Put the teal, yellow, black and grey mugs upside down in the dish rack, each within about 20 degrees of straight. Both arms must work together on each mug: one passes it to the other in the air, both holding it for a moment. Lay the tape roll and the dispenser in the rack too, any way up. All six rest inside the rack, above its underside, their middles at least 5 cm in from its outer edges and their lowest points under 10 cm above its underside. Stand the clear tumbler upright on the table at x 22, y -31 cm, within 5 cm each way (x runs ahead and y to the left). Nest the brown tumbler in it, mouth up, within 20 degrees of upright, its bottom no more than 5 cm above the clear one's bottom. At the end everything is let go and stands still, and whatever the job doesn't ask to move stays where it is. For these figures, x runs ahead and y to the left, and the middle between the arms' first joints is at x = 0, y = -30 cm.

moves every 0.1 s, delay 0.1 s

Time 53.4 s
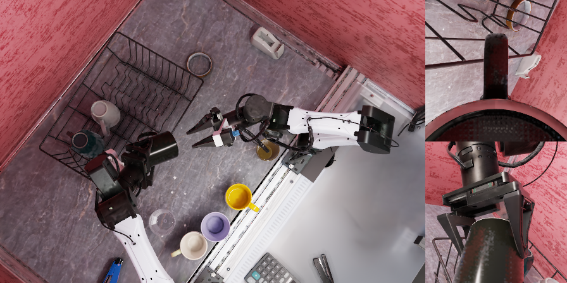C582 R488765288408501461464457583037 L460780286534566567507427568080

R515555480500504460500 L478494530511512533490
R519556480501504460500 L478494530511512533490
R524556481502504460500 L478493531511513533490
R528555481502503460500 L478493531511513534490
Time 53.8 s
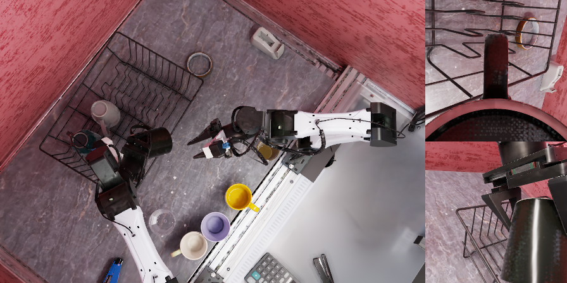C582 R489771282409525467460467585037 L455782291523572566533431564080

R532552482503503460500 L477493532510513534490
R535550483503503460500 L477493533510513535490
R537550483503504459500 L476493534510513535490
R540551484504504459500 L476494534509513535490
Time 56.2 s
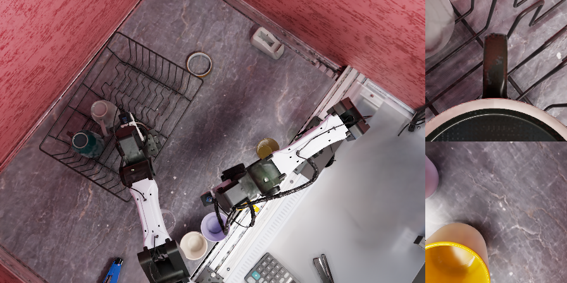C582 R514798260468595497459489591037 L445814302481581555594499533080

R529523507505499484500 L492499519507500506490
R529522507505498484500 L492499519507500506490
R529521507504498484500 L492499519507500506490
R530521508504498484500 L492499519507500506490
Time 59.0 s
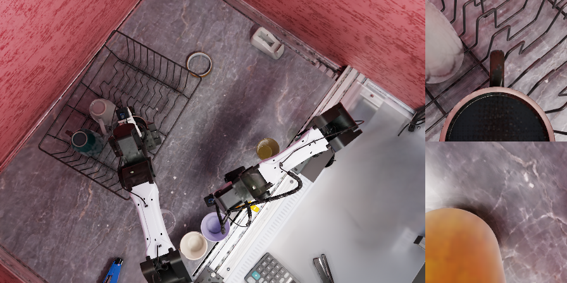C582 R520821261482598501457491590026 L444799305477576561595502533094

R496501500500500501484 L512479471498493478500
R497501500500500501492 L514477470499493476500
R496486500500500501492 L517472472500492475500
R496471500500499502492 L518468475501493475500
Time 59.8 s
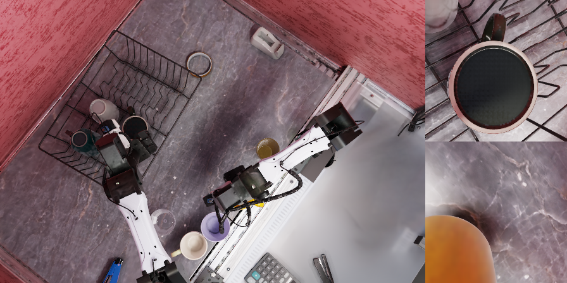C582 R519816262482598502455490589009 L446794295497582558584471545094

R471462519496486527492 L518468474501492475500
R469465515497484529492 L519467474500492475500
R465466511497484530492 L521467474500492474500
R462464507497484532492 L522467474500493474500
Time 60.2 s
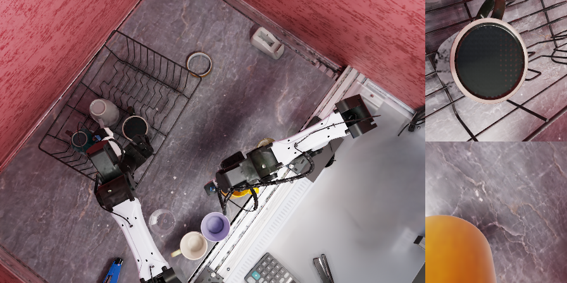C582 R514810270464593497449483584009 L447790290508581558572455552094

R459460504496484533492 L523468474499493473500
R457455501495484535492 L523467474499493473500
R456450499495483536492 L523467474499493473500
R456446497495483538492 L524467473499493472500
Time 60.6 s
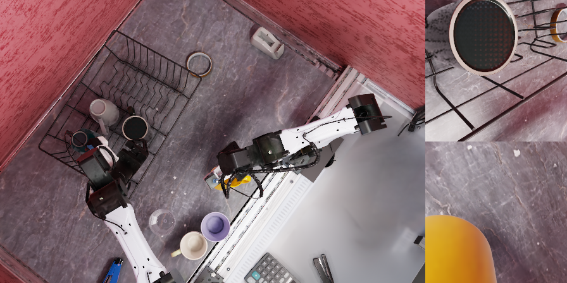C582 R507807276447584492444472578009 L449786285520578559556441558094

R456442497495484539492 L524467473499493472500
R456438496496484540492 L524466474499493472500
R457433496497484541492 L525467474499494472500
R458428496497484542492 L525467474498494472500
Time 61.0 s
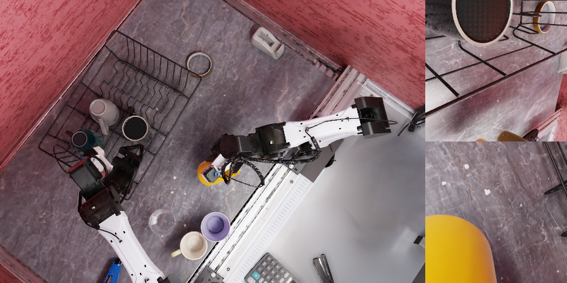C582 R499802280432571483442461572009 L450782281532573561537432563094

R467433493497487536492 L523472478498496478500
R469430493498487537492 L523472478498496477500
R471428494499486539492 L523471478498495476500
R470425498499486541492 L523469476498494473500
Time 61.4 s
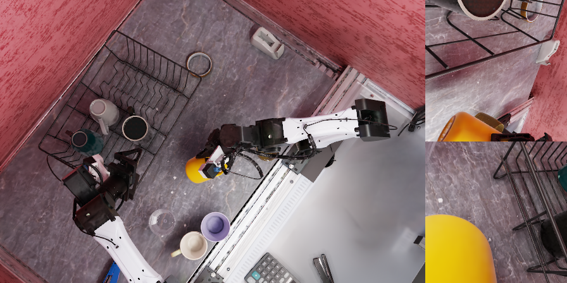C582 R492796281421556476444450566009 L452778277540567562520427566094

R471422500500486543492 L523468475497494472500
R477430495500488537492 L523474478497496477500
R480429495501487537492 L524476479497496475500
R483428496502486539492 L524475478497496474500
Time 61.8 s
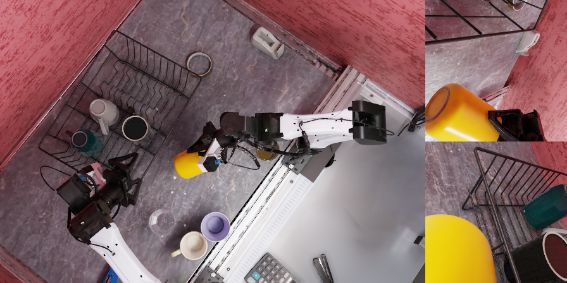C582 R486788284413539469451439562009 L453774274547560565503426567094

R484426500503486541492 L523474477496495472500
R489432498503489536492 L521476480497496476500
R493432496505488536492 L522477481497497476500
R496433496505488535492 L522477482497497476500
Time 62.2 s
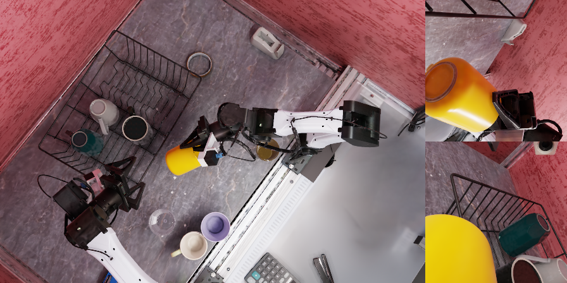C582 R481782286410523462458431558009 L454771271552553567488427567094

R497437499506489534492 L521477482496497476500
R500443498505491529492 L520479484497498480500
R503446495505492528492 L522482488497499483500
R504448495505493526492 L523485491498499486500
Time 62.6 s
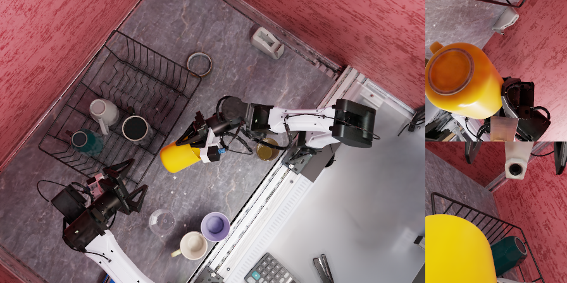C582 R479776287411511456464424554009 L455769269556547568477430568094

R504451497505493526492 L524487493498499487500
R504453499506494525492 L523486496499500489500
R505454500506494525492 L523486499500500489500
R506456498505495523492 L522486498500501490500
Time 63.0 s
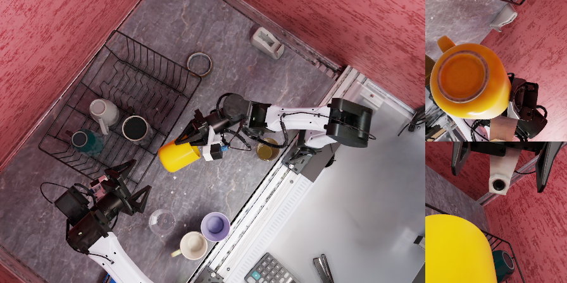C582 R478773288412503452469420551009 L457769269557546569471433568094

R506458497505496520492 L520487495500501491500
R506461496504497518492 L517485494500501492500
R505463496504498516492 L517485492500502492500
R505464498503499516492 L518486492499502492500
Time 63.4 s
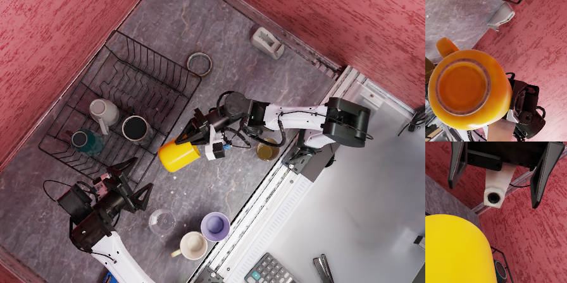C582 R479771287414500449471418549009 L457769270556545569470433568094

R504464498503499516492 L518486492499502492500
R504466498503500515492 L516488492499502493500
R503470499502500513492 L512492493499501494500
R503474499502500510492 L506497495498501495500
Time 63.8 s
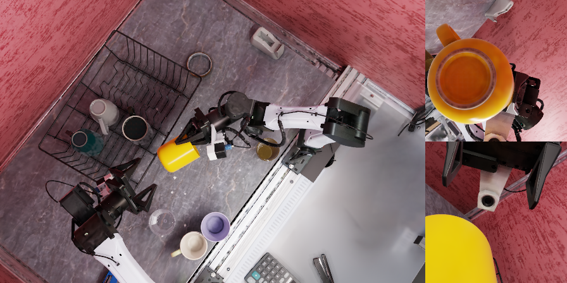C582 R479769287415495448476415547009 L461766269559542569468433567094

R503478500501500508492 L502502498498500497500
R502483500501500506492 L500503499
R501488500500500504492 L498503501
R499494501 L498503501
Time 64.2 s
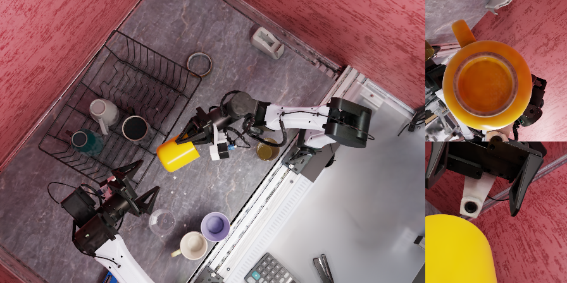C582 R480763287415490448482413546009 L462765268561540568466435568094

L498503501
R499502501 L498503501
R499503501 L498503501
R499503500 L498502501
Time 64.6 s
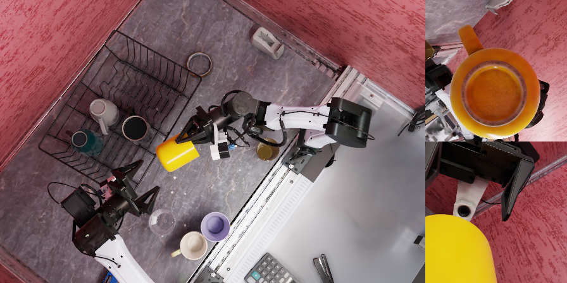C582 R480762287416488448484413546009 L462765268561540568466435568094

R499503500 L498502501
R499503500 L498502501
R499503500 L498502501
R499503500 L499502501
R499502500 L499502501
R499503500 L499502501
R499502500 L499501501
R499502501
R499502501
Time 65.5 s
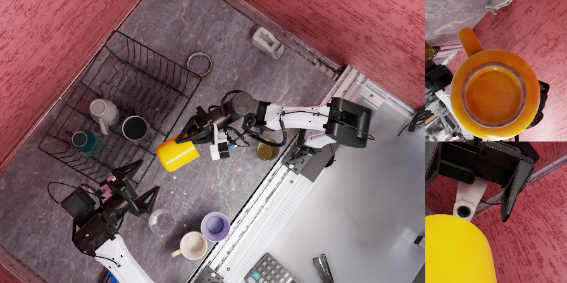C582 R480762287416488448483413546009 L462765268561540568466435568094

R499502501
hold
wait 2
L507503505
L515506511500499500500
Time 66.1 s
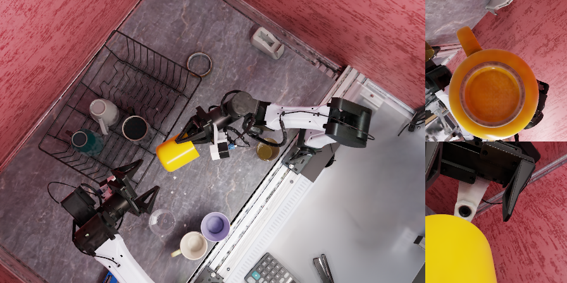C582 R480762287415489448483413546009 L462765269561540568466435568094

L523510518
L523504521502499502500
L517497522504498504500
L509494519505497505500
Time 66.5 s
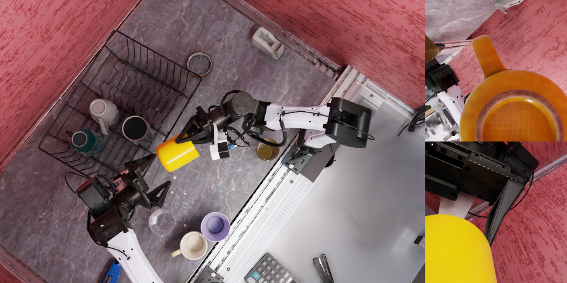C582 R480762287415489448483413546009 L470772273564541565465440572094

L506495516504496504500
L508495513504498504500
L509495511503498504500
L508494509503499503500
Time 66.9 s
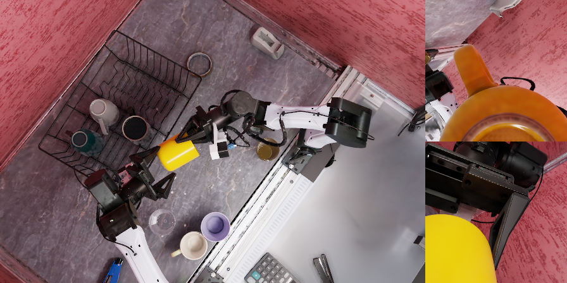C582 R480763287415489448482413547009 L472774278562541567465438570094

L506494507503498503500
L504493504503498503500
L503493504503498503500
R501498500 L505493505504499504500
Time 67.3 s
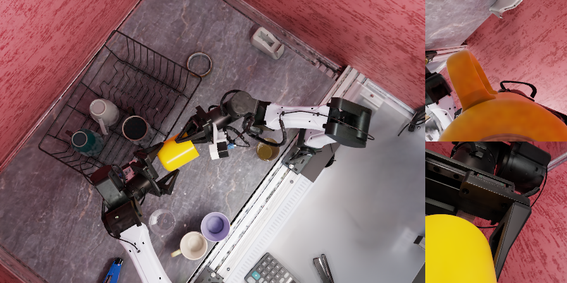C582 R480763287415490448482413547009 L474775281562541567464439570094

R501498500 L506492505504499504500
R501498499 L504492503504499504500
R501498499 L502491501503499503500
L501491500503499503500
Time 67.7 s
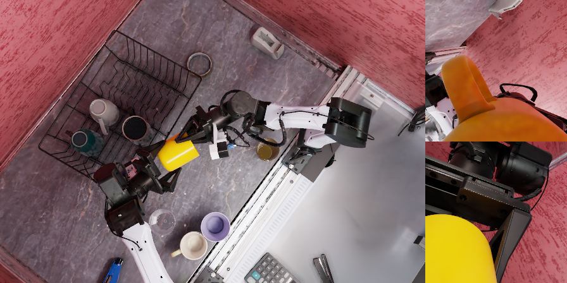C582 R480763287415489448482413547009 L475776282561541567464438570094

L501490499503499503500
L501491499503500503500
L501491499503500503500
L501493500503500503460
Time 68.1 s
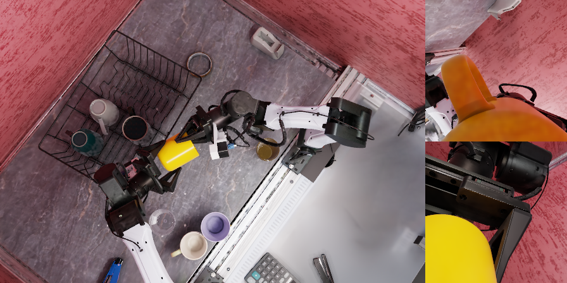C582 R480763287415489448483413547009 L476775282561541568464438570094

L500495500502500502460
L502498499501501500460
L501499499500501499460
L501499499500500500460
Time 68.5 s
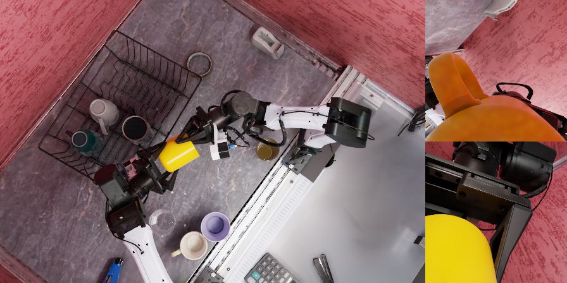C582 R480762287416489447483413546009 L475774282559541569465436568082

hold
hold
hold
hold
hold
hold
hold
R499502501
R499502501
R499502502
R499502502
R499502501
R499502501
R499502501
R499502501
R499502501
R499502501
R499502501
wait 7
R499502501500501499530 L489502495500501501490
R499503500500501499530 L477503490500500503490
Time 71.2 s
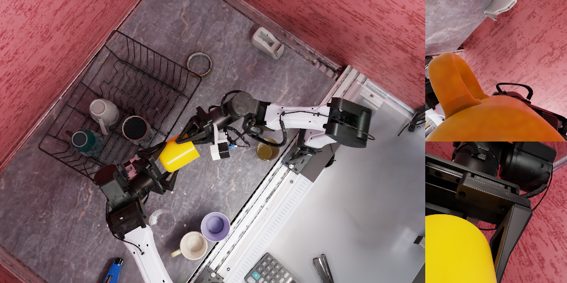C582 R480762287416488448483413546012 L475773282559542569465436568082

R513503506500500498522 L473504492499501511490
R528503508501497498500 L469500498501500519490
R534508518500497494500 L472499502502501525490
R533515524500496489500 L471503500500500528490
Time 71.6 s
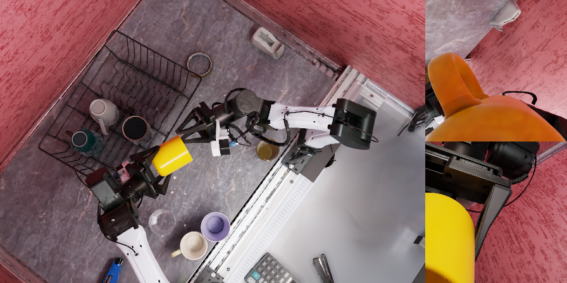C582 R482760292412487455488413548037 L470774279555548568471434569082

R523522513499493487500 L474506501499499523490
R511539509495492480500 L470502503501499523490
R503545510493492476500 L468498503502499524490
R502543510493492477500 L468495505503499523490
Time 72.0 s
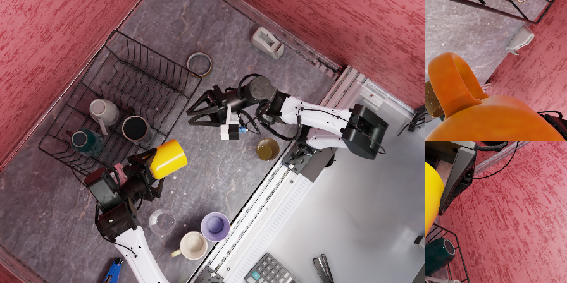C582 R488759303408490462489414549037 L466777277545560566485433572082

R500540516493494476500 L465494505503499524490
R501540517492494476500 L464494504502500526490
R502538513491493478500 L465494505502500523490
R504541514489494478500 L463495504502500524490
